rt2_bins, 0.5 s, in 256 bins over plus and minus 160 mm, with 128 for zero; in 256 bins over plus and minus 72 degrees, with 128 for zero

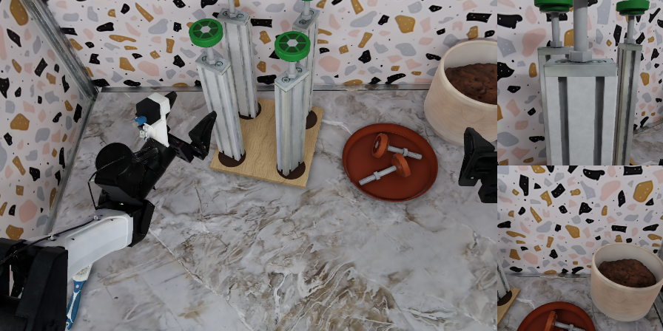R 329 -304 383, 98 0 -20, 0 -100 1, 86. L 472 173 272, 86 -49 15, -50 -87 1, 92. Camera 0 -10 853, 51 10 -85, 6 -100 -8

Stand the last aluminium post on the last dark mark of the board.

1 128 128 128 128 128 128 15 128 128 128 128 128 128 1
